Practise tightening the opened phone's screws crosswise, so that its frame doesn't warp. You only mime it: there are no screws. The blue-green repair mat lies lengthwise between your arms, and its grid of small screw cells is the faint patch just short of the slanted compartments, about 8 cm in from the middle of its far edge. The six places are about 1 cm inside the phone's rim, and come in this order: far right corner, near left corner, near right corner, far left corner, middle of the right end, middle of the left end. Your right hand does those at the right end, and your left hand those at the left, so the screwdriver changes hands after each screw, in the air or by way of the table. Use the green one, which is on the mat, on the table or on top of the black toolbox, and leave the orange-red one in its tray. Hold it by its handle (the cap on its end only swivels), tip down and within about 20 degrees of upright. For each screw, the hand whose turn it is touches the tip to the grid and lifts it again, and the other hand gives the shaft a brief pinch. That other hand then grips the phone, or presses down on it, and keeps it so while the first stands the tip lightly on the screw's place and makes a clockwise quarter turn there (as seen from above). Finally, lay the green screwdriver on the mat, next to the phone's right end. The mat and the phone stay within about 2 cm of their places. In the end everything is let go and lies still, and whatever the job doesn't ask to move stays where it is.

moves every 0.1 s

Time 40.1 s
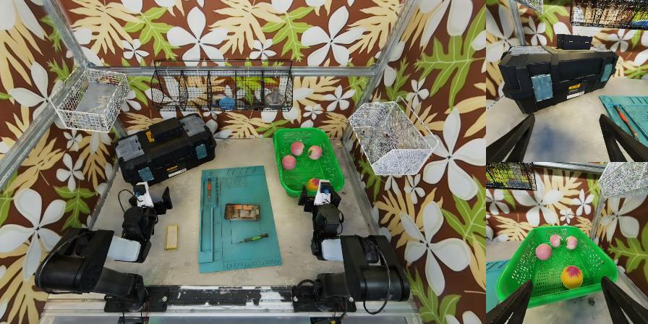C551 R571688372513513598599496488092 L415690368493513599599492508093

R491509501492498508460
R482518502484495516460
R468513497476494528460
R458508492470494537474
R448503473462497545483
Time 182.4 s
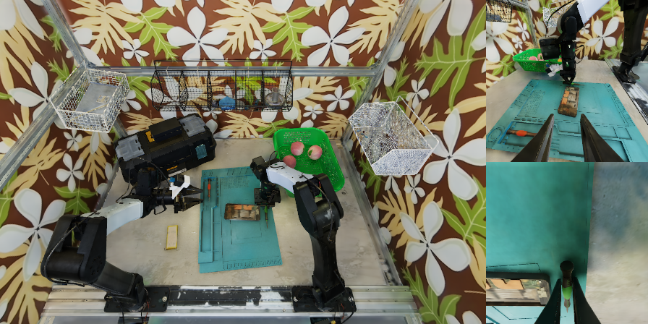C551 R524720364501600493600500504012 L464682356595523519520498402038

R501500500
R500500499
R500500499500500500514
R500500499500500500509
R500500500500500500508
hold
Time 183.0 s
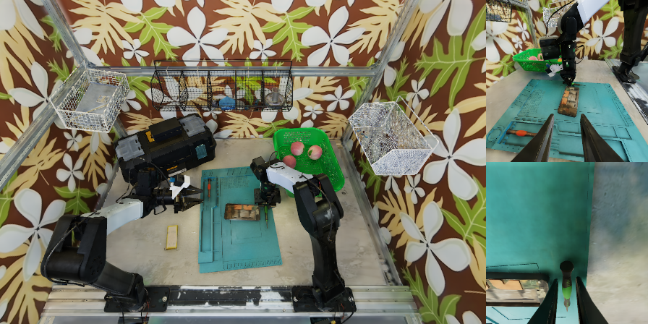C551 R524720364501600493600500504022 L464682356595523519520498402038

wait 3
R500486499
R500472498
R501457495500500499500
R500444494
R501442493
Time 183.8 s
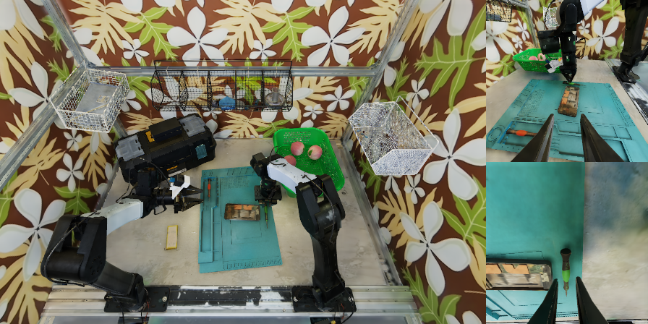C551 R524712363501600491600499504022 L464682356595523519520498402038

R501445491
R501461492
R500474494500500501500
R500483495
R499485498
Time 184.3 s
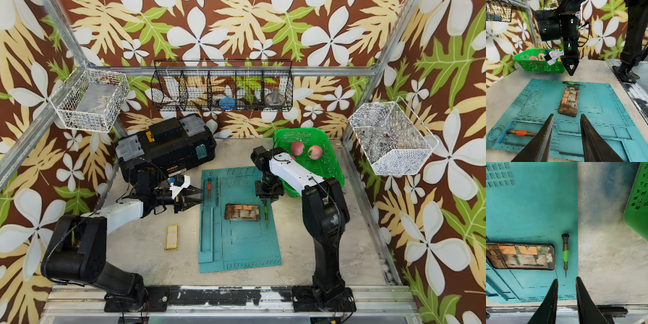C551 R524704362501600491600499504022 L464682356595523519520498402038

R499486500
R499485501
R499486501
R499486501
R499486501
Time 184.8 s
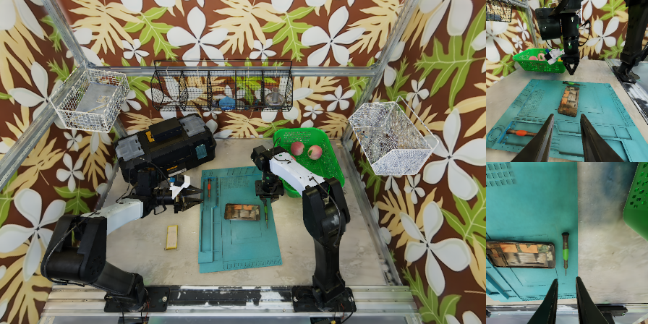C551 R524702362501600491600499504022 L464682356595523519520498402038

R499489501
R499494500
hold
R500502499
R499502500
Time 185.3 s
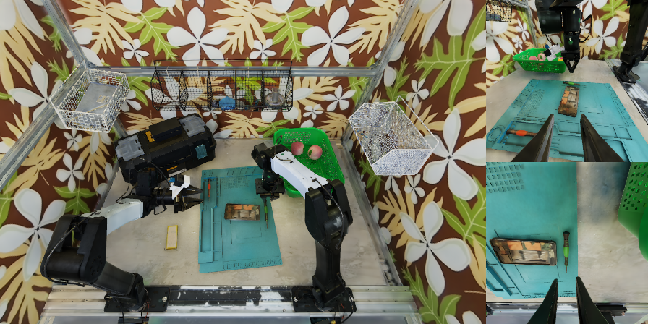C551 R524699362500600493600500504022 L464682356595523519520498402038

R499502500
R499502500
R499502500
R500502500
R500502500
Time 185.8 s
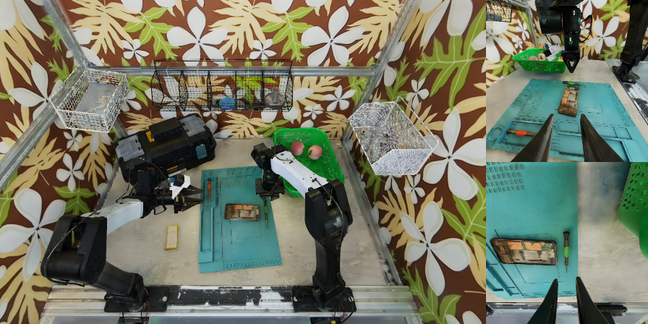C551 R524699362500600493600500504022 L464682356595523519520498402038

R500502500
R500502500
R500502500
R500502500
R500502500
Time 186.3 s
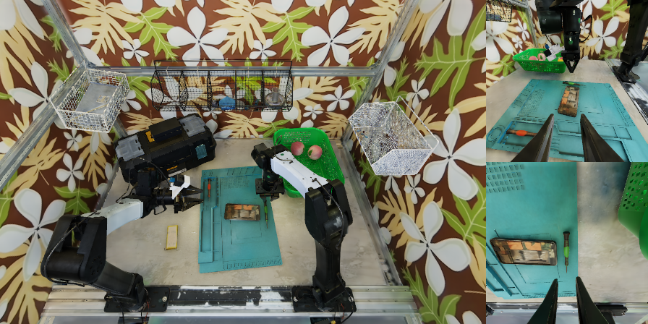C551 R524699362500600493600500504022 L464682356595523519520498402038

R500502500
R500502500
hold
hold
R500502500
done
